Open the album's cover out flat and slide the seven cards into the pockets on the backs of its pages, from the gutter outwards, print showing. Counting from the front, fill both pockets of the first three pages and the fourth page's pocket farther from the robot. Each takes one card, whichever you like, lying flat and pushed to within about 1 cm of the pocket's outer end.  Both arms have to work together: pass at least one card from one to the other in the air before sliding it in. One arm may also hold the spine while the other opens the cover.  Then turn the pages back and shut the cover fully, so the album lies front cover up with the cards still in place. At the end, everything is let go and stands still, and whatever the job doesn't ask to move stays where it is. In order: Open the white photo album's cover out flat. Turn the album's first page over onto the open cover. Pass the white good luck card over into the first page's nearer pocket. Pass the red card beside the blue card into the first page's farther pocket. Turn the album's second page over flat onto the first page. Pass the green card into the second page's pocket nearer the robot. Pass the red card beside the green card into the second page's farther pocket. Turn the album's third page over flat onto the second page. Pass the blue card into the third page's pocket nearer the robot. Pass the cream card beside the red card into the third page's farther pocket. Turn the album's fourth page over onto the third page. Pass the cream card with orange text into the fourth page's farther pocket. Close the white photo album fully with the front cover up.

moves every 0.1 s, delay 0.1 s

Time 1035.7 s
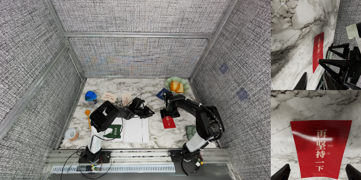C550 R565706354502600500600498508091 L535701359589546509545411505027

L503501504
L503501504
L503501505
L502501503
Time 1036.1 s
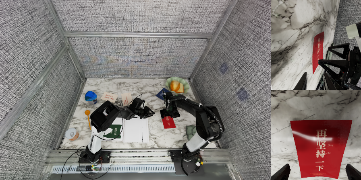C550 R565706354502600500600498508091 L536701359589545509545411504027

L501500502
hold
hold
hold
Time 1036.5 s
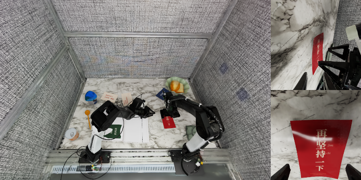C550 R565706354502600500600498508091 L536701359589545509544411504027

hold
R499508499 L500494505498506499500
R499515498 L500488510495511499500
R499519498 L500489506495512499500
R500521498 L495497500496509501500
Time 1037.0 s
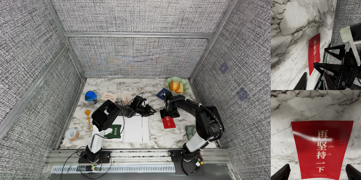C550 R564707353502600500600498509091 L539696364591542505542409502027

R500520500 L492508490495506502500
R500520500 L494510488495505503500
R500519497 L495508490497504502500
R501518494497500500500 L495507492497503502500
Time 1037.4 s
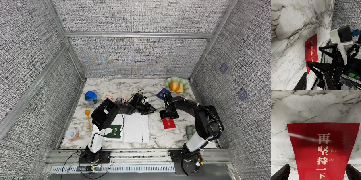C550 R564710354502600501600498509091 L538697363590543501543410503027

R501515493497500500500 L496505494498503501500
R501513495 L497504496
R501511496 L497503498
R500511496 L497503500
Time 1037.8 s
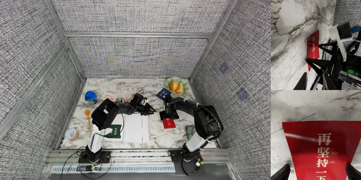C550 R565712353502600501600498509091 L538697361590543497543410503027

R501510496497500500495 L498503501
R502510495497500500495 L498503501
R502509495497500500495 L499502500
R502507495497500500495
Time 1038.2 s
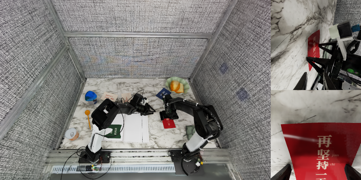C550 R564712353502600501600498509087 L537698361590544497544410503027

R502507495497500501495
R501507495497500501495
R500506495497500503495 L505501501
R499505494496500505495 L510503500
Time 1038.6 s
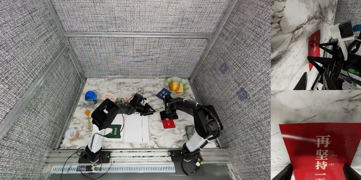C550 R564712353502600501600498509082 L537698361590544497544410504027

R499505493496500507495 L515505500
R499504492495500510495 L520503502
R499504491495499512495 L524499503502498498500
R499504490494499513509 L527495504503498498500
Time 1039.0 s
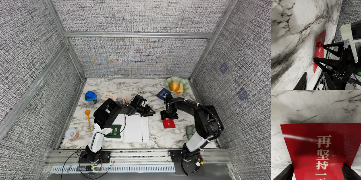C550 R564712353497600500600503508079 L538703360589546496546411506027

R500504489494499513500 L526494505504498497500
R500504488494499513500 L523495507503498498500
R500505488494498510500 L519494507503498498500
R500506488494498509500 L517493506503498498500
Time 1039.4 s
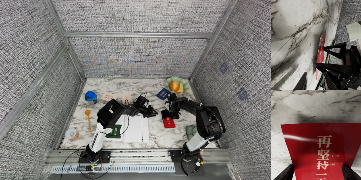C550 R565710354486599499599514507078 L543705360589545496545411505027

R500505488494498509500 L517493505503498498500
R500505489495498510500 L518493504503498498500
R500505489495498508500 L515493504502498498500
R500505489495498508500 L515493505502498498500
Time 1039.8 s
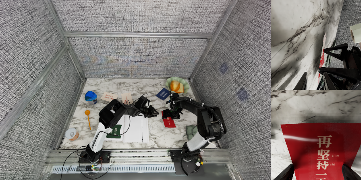C550 R565709354478597499597522507078 L546706360589546496546411505027

R501504489495498509500 L516493505502498498500
R500504489495498508500 L515492505503498497500
R500505489495498506500 L513491504503498498500
R499507489495498503500 L511490504502498498500
